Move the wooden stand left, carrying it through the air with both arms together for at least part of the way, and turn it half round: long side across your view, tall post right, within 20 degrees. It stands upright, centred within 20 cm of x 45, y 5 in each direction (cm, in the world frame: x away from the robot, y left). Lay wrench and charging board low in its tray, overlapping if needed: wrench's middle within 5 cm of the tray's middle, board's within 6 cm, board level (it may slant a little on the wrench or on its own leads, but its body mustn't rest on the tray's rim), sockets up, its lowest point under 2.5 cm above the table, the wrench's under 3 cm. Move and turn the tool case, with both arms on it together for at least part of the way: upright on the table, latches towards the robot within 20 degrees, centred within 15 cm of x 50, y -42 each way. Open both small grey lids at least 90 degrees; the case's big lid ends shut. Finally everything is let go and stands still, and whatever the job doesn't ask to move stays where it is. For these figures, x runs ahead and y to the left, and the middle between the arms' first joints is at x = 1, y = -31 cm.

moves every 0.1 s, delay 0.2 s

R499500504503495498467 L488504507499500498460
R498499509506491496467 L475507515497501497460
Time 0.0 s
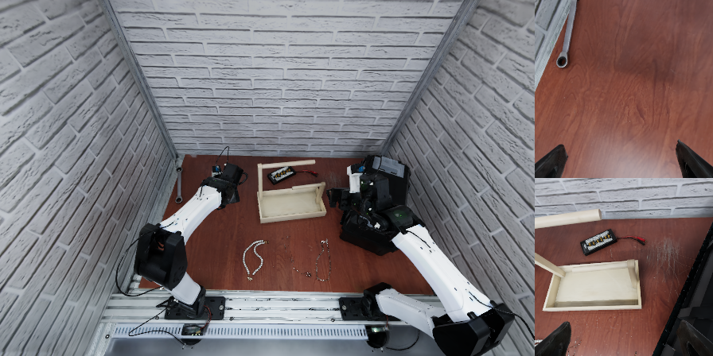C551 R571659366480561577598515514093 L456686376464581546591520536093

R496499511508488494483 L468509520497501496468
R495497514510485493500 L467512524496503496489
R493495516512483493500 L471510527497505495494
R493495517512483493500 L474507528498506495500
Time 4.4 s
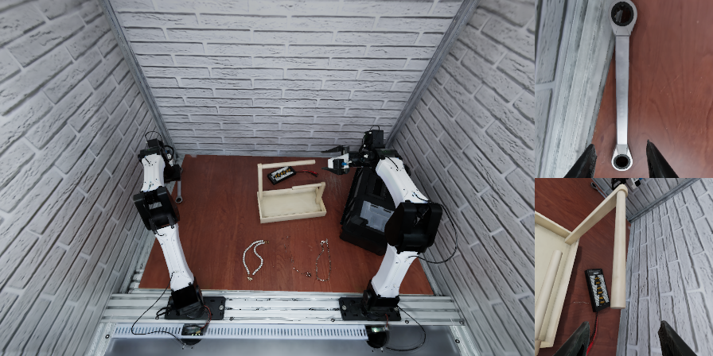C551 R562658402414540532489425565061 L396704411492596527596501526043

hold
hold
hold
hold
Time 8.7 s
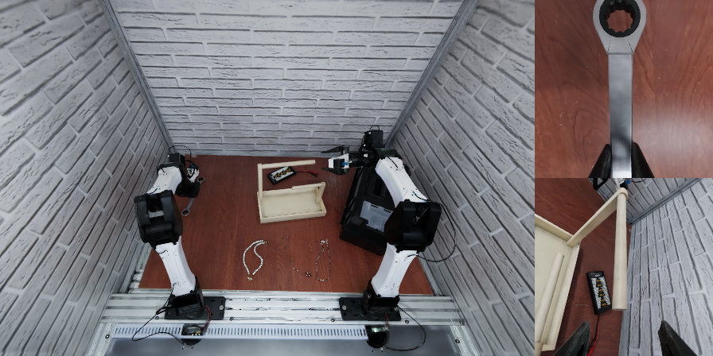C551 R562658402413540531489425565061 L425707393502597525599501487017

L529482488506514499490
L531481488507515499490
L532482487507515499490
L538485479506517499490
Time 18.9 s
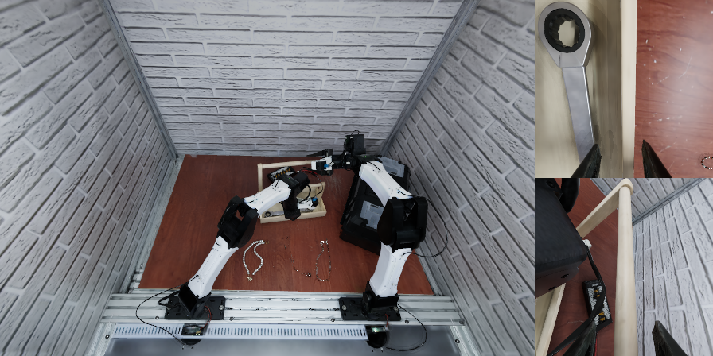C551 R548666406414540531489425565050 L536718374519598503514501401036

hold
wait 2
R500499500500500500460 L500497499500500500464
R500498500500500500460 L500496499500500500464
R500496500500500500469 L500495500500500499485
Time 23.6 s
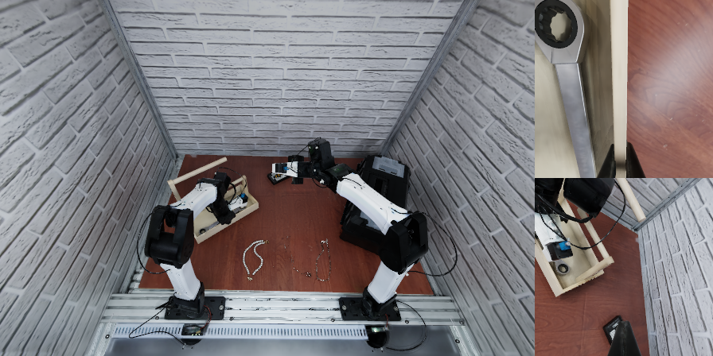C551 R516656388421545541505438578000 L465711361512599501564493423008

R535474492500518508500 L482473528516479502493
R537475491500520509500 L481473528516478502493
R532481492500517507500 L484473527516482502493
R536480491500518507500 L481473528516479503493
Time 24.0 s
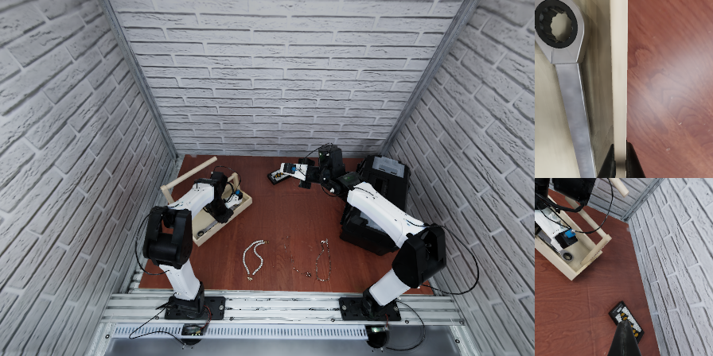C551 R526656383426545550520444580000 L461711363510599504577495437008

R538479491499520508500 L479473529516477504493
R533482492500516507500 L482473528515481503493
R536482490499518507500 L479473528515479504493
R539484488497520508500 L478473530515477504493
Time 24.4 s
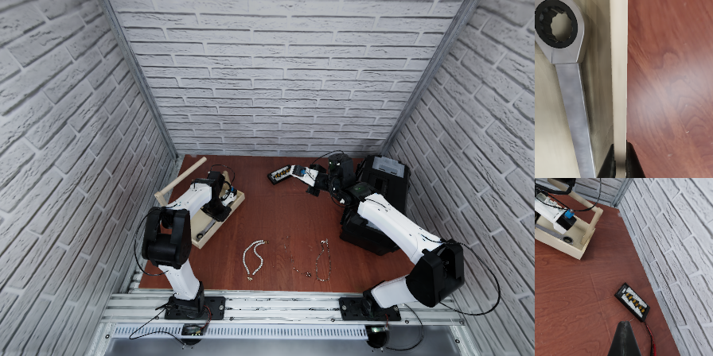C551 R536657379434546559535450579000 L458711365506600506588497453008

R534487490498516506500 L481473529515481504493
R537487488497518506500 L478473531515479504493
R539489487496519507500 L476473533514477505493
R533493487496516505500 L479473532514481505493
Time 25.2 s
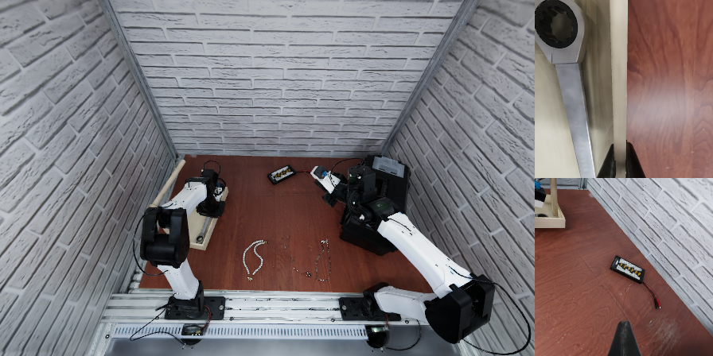C551 R553657372450549571563464569000 L451710368501600509599500488008

R540495484495519506500 L474476532511477507493
R534496486496516505500 L477476530511481507493
R537496486495517505500 L475476528511479507493
R539498485494518506500 L473477527510477507493
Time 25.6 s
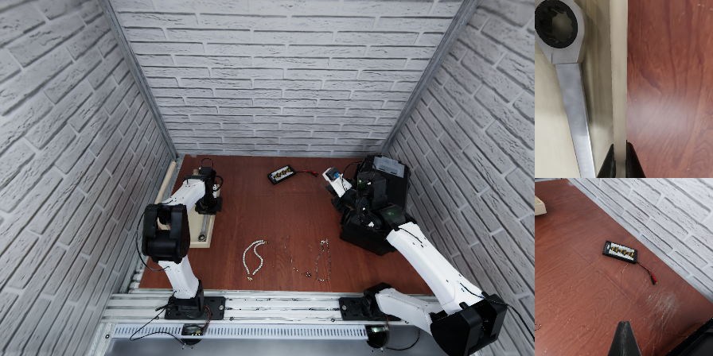C551 R564658368460553575576472559000 L447710372497600509600502507008

R534498488495516504500 L475477525509480507493
R537498487495517505500 L473477526509478508493
R540499488495518505500 L473477525508477508493
R535497490496515504500 L475477523508480508493
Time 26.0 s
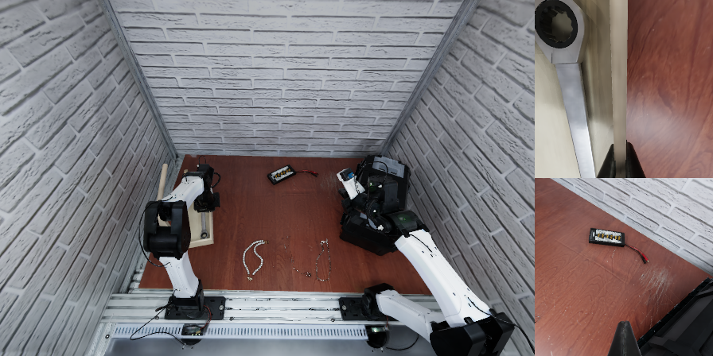C551 R573660365470557576585480549000 L444711375495599509597503525008

R537497491496515504500 L473478523508479508493
R539498492495516505500 L472478522507477508493
R534495494497514504500 L474477521507480508493
R535492496497514505500 L474477521507479508493
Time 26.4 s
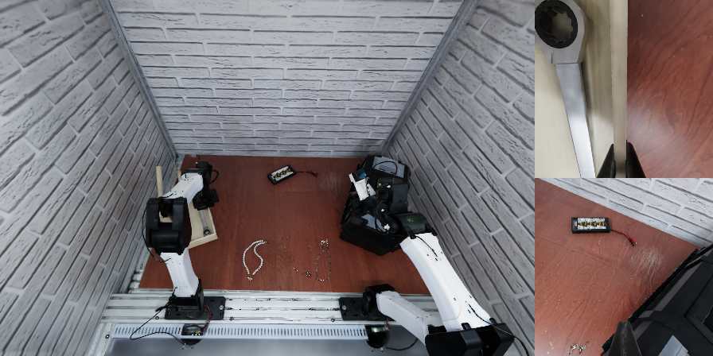C551 R585663363482563576593487534000 L441711378492599508590504543008

R535491498497514505500 L474478519506478508493
R533489499498512505500 L475478517506480508493
R534490499497513505500 L474478517505479508493
R534491499497513505500 L473478515505478509493
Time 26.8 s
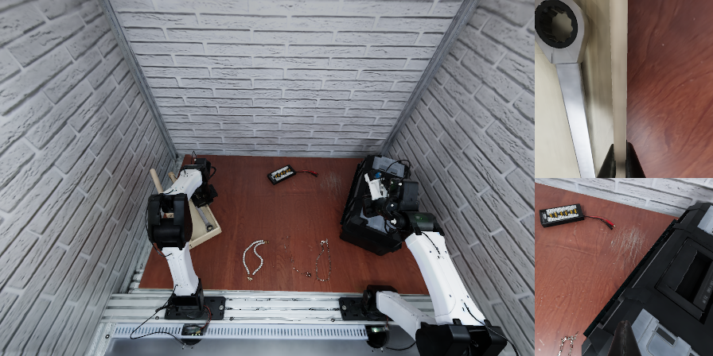C551 R598665363492568573598492517000 L438711382490599506581504559008

R531490500498512505500 L475478514504480509493
R533491500497512505500 L475478513504479509493
R535492500497513505500 L475479512503477508493
R531490500498512504500 L476479511503480508493
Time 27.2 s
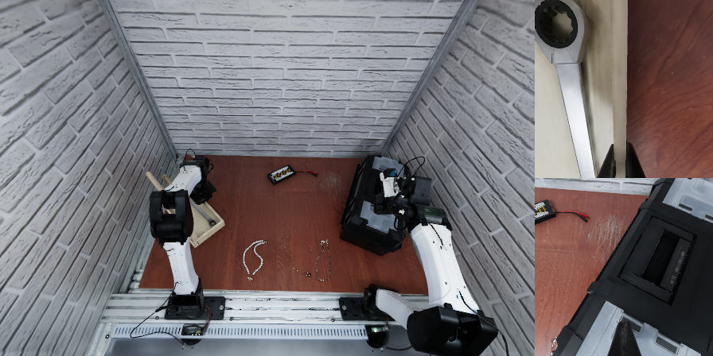C551 R609667363499574568600498503000 L436711386487599504568506573008

R518489499500507502500 L475479510503477508493
R505487499502502501500 L475479509502475508493
R500485500504500500500 L475478510501472508493
R500484501504499499500 L475479510501470508493
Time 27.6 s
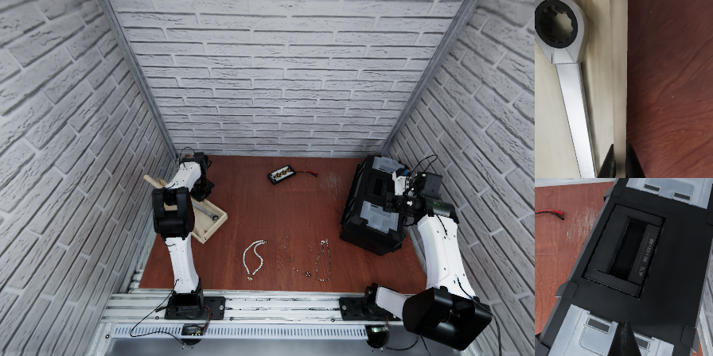C551 R617669363504578563600502492000 L433711389486599502552506585008

R500484501505499499500 L477480507500470508493
R500484501505499499500 L479480503499470508493
R500486502504499499500 L481480500498470507493
R500489500503499499500 L482479498498469507493
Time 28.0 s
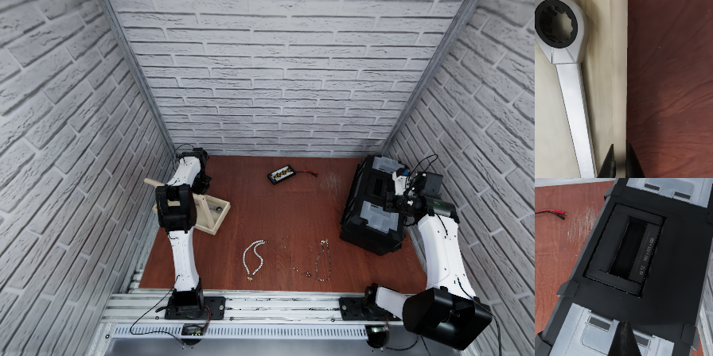C551 R617668363503577564600502492000 L430711396485599498527506596008

R501492499 L484490493498477506493
R500497498 L485499489497486506493
L486500486497493506493
L487502490498496506493
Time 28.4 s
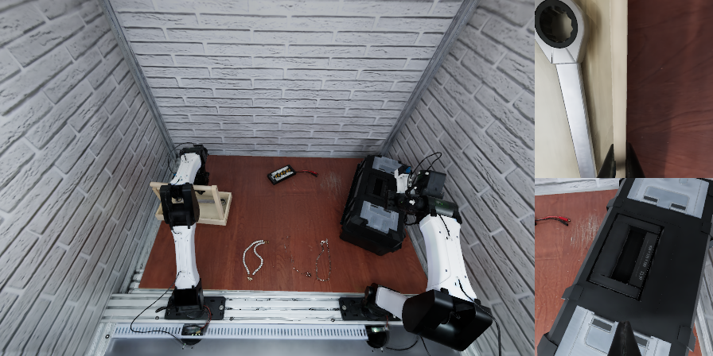C551 R617665363503575566600502492000 L429712398484599494503506600008

L487501495500498506493
L487499498500499506493
L487495498500499505493
L487494498501499505493
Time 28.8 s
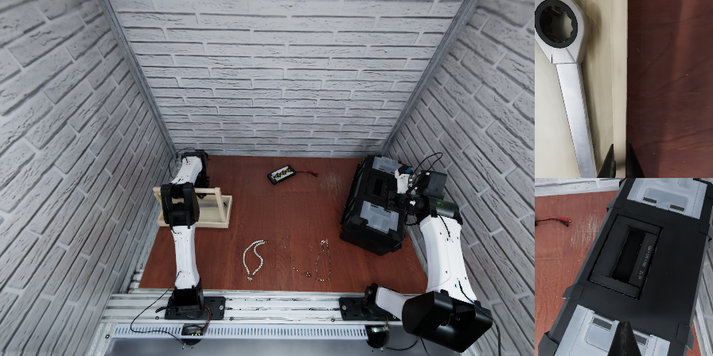C551 R617665363503575566600502493000 L429718396484598492501508600008

L487496498502499505493
L487499499504499506493
L487500500505500506493
L487501500504500506493
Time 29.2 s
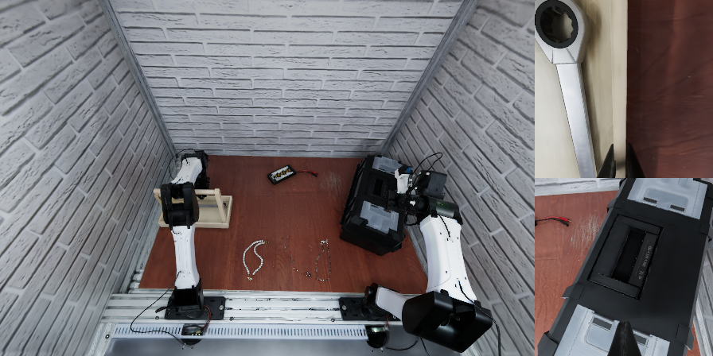C551 R617665363503575566600502493000 L429718396485599494500506600008

L487502501502500506533
L487503500501499506533
L488502500500499505527
L490500501501499504500
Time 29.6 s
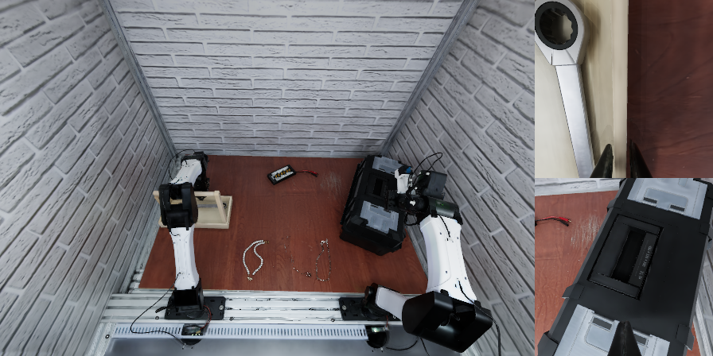C551 R617665363503575566600502493000 L428719396483598496500504600039

L491499501501500503500
L491499501501499503500
L491498500500499503500
L492498501
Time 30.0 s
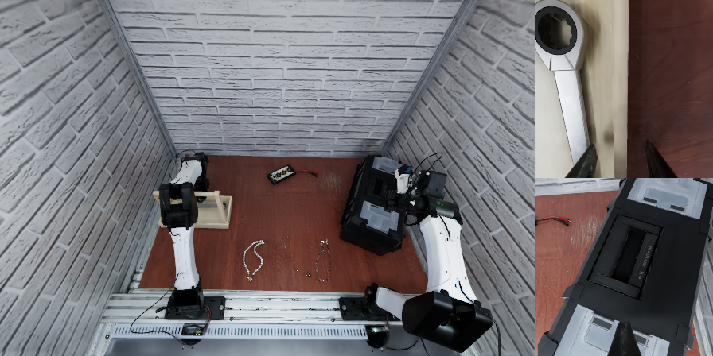C551 R617665363503575566600502493000 L428720396482598497500503600042

L494498501
L497498501
L499498501
L500498501
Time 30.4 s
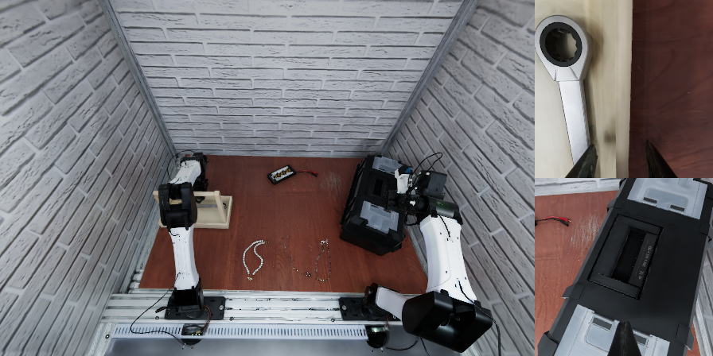C551 R617665363503575566600502493000 L426720396480598496499503600042

L501498501
L501499501
hold
hold
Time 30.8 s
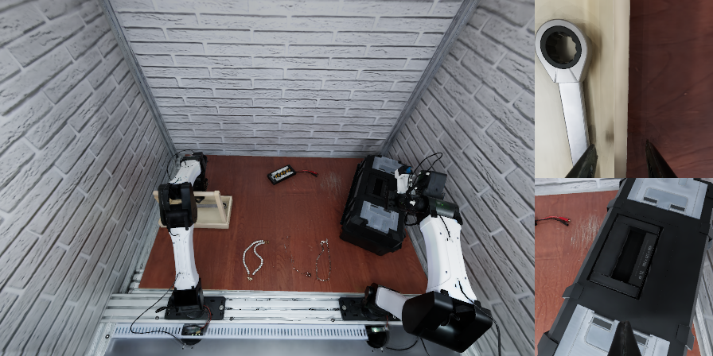C551 R617665363503575566600502493000 L426719397479598497499503600042

L501502499
L501502499
hold
hold
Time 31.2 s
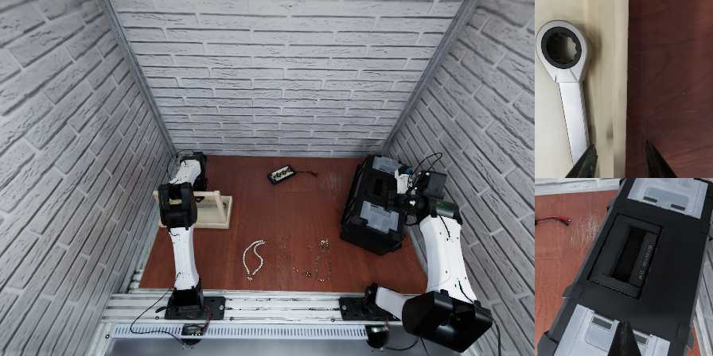C551 R617665363503575566600502493000 L426719396479598497499503600042

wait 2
L503488500
L505476499
L507466499
L507461497
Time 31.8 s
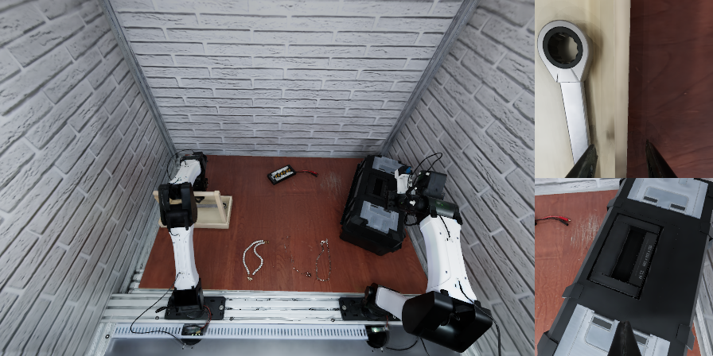C551 R617665363503575566600502493000 L426717397479598497499503600042

L514466498499508498518
L521472499498516497518
L525478501497523495510
L528479503497527494500
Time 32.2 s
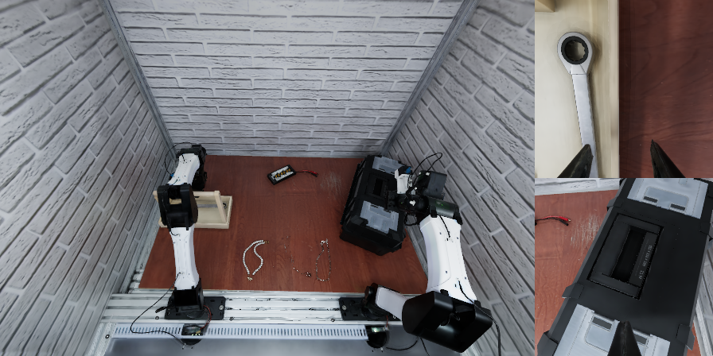C551 R617665363503575566600502493000 L427708398479598498503502600059

L528481504498528494500
L528487503497529494500
L529493500496530494533
L529494501497530495533
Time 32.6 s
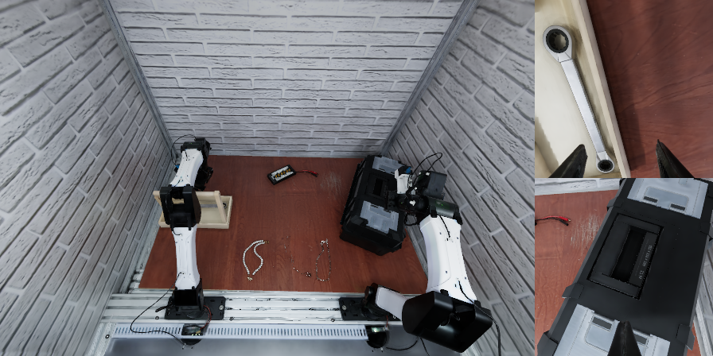C551 R617665363503575566600502493000 L435701400483599503527502596059

L530495500499530496518
L531495500500530497500
L532495499502531498500
L532494498504531498500
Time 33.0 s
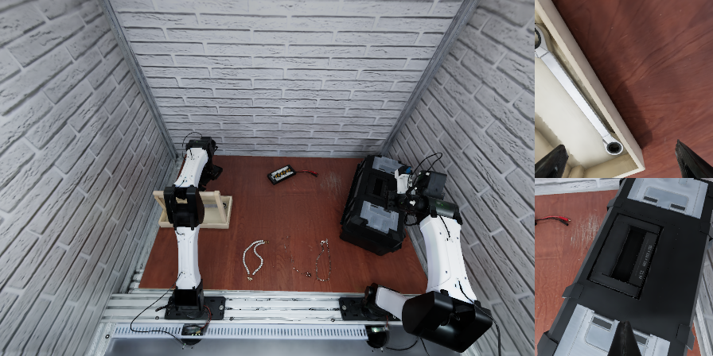C551 R617665363503575566600502493000 L442700400487599503553504585092

L532490498506530498500
L532483502510530498500
L532482504511530498500
L533484503511530498500
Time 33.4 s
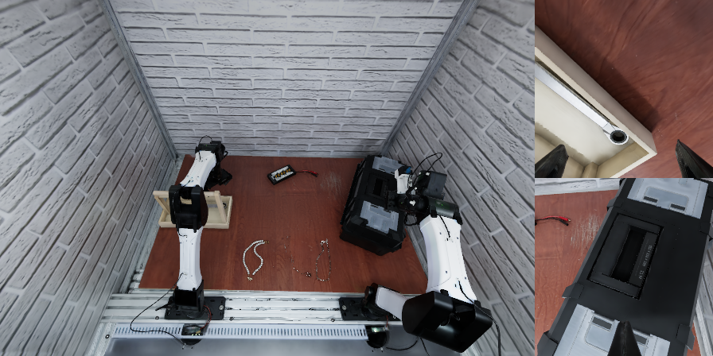C551 R617665363503575566600502493000 L451703397489599503574506567092

L533486503510530498500
L533488503510530498500
L533487503510530498500
L533486503510530498500
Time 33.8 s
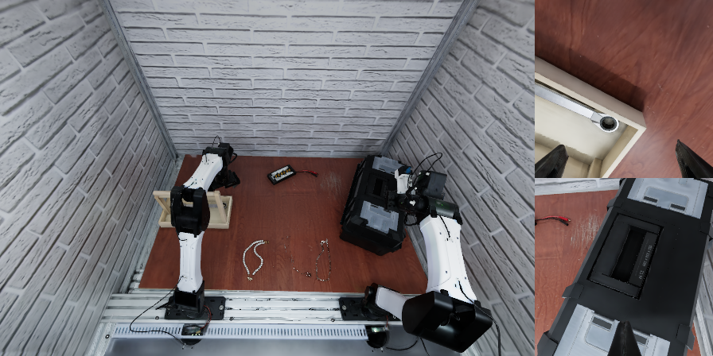C551 R617665363503575566600502493000 L460703396491599509590505544092

L533485503511530498500
L534486503511530498500
L534486502510530497500
L534486503510530497500
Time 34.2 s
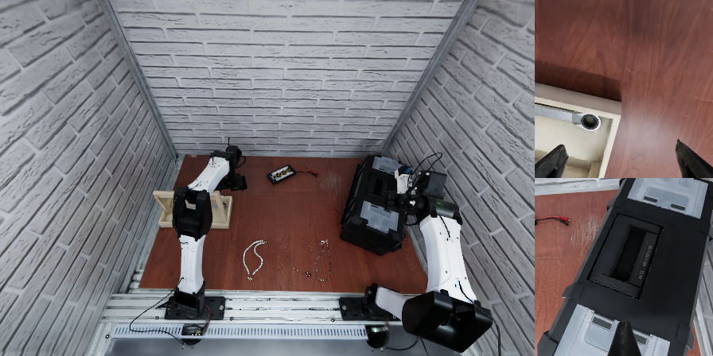C551 R617665363503575566600502493000 L468704394494599514598504517092

L536486506512529496500
L537487509513528495500
L541487518516526494500
L544488526518525492500
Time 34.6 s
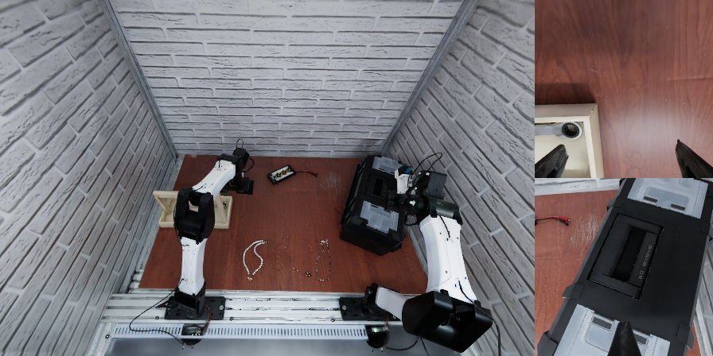C551 R617665363503575566600502493000 L477704394498598519600503491092

L546489532520522490500
L546493536520520489500
L540497533518516490500
L540502535517515490500
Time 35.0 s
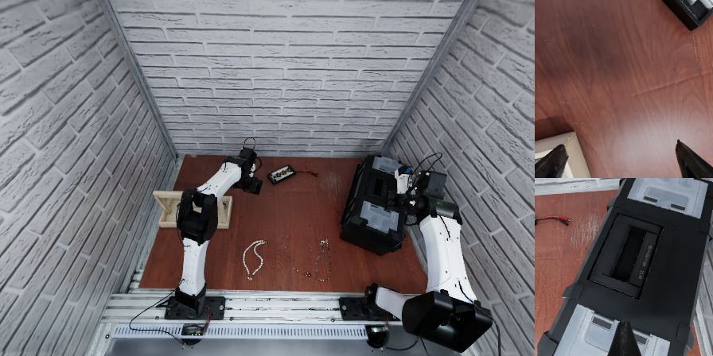C551 R617665363503575566600502493000 L488702401509594532596501471092

L542503537517515489500
L541501536517514489500
L543496539519514488500
L546489542521515487500
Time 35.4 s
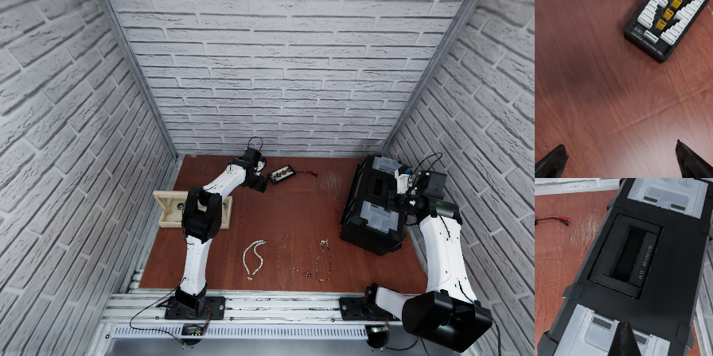C551 R617665363503575566600502493000 L496708408518590539592498460092

L545484542522514487500
L547485542522515487500
L546486540521515487500
L544486538521514488500
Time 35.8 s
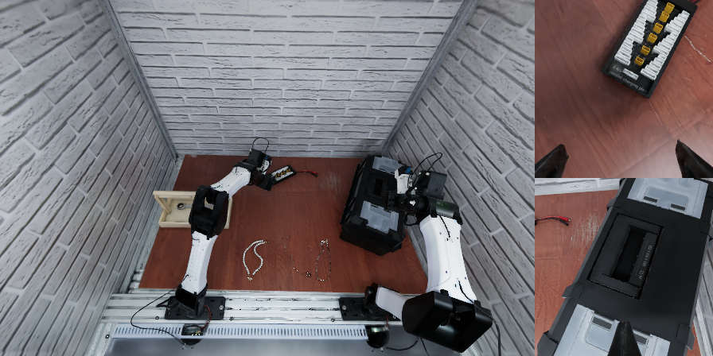C551 R617665363503575566600502493000 L505710417529583547587497451092

L535484529517511490500
L531482524516511490500
L529479523515510491500
L529479523515510491500
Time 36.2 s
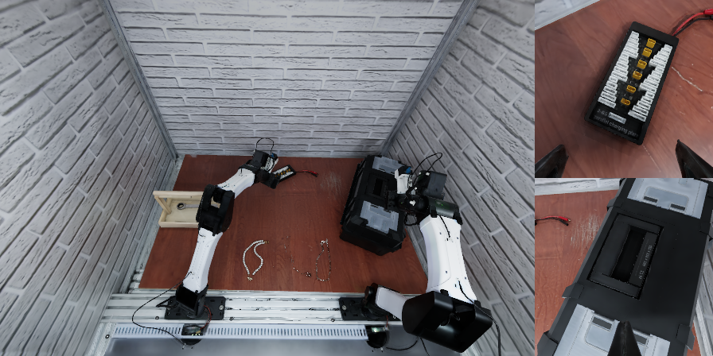C551 R617665363503575566600502493000 L513713425538576552583497444092

L527482520514509492500
L524484516512508492500
L523484514511508493500
L522483514511507493500
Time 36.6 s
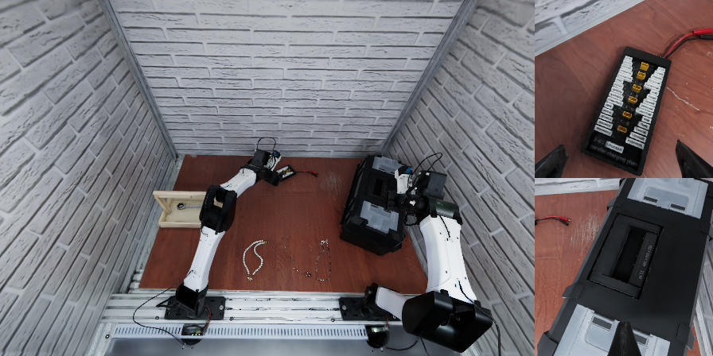C551 R617665363503575566600502493000 L517713430544571555580498440092

L521482514512507493500
L521483512511507493500
L520483511511507494500
L518482509510506494500
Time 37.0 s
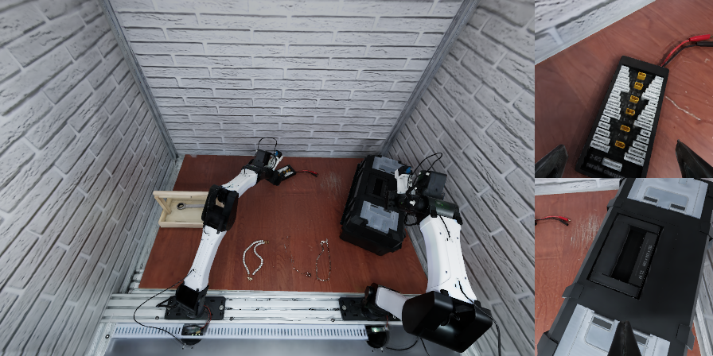C551 R617665363503575566600502493000 L519713432546568556578498438092

L516482507509505495500
L515482507508505495500
L514482506508505495500
L513483506508505495500
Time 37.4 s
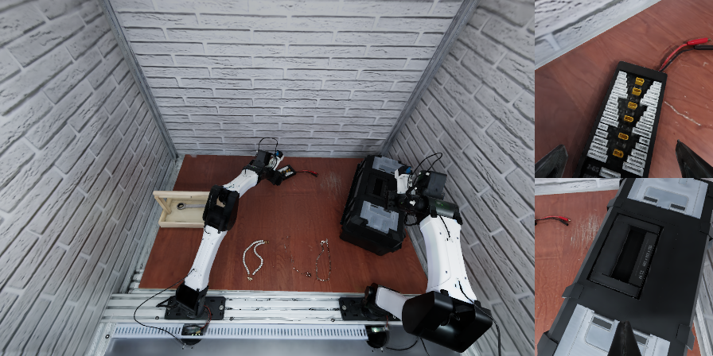C551 R617665363503575566600502493000 L520713433548567557577499437092

L511485505507504496500
L508488504505503497500
L505492503503501498500
L502495502
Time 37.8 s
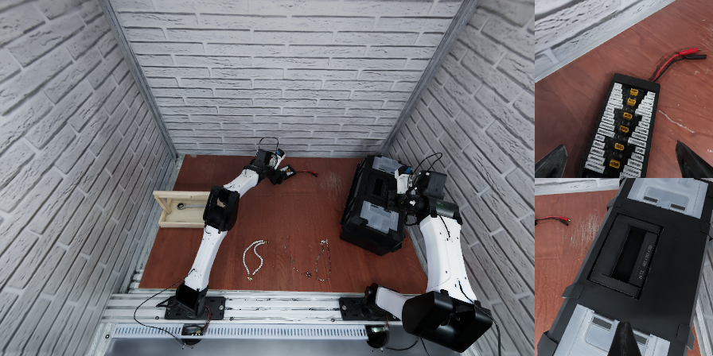C551 R617665363503575566600502493000 L523710434552563558575499434092

L500497502
hold
hold
hold
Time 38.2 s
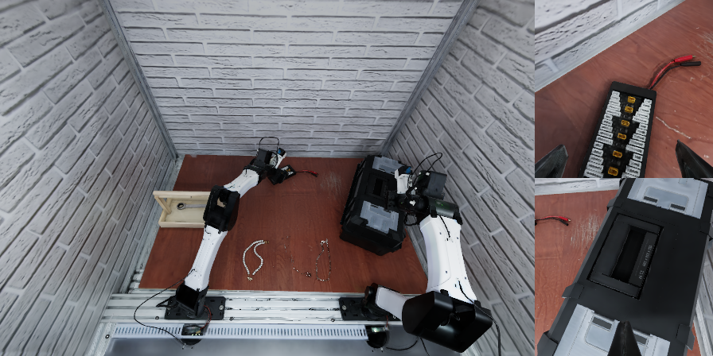C551 R617665363503575566600502493000 L524709434553561559574500433092

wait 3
L504509506
L511517513500500500500
L515525517
L515535514497501502500
L509539506495500503500
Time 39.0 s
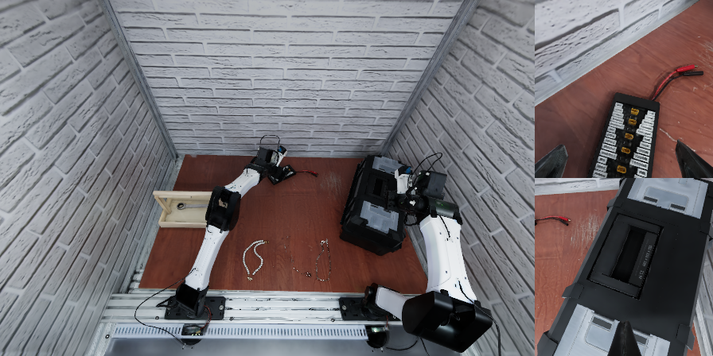C551 R617665363503575566600502493000 L527709440554557562574501433092

L503536500495500503500
L498533495495499502500
L497528497497499502500
L497529498
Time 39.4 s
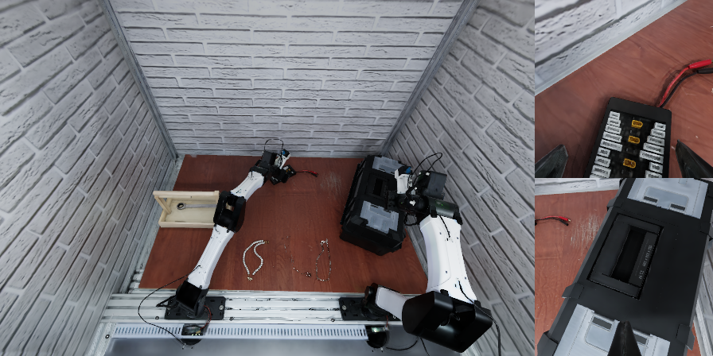C551 R617665363503575566600502493000 L530718442554559559573501432092

L497534498
L497533497498499501460
L497529497497499501460
L497526496497499501460
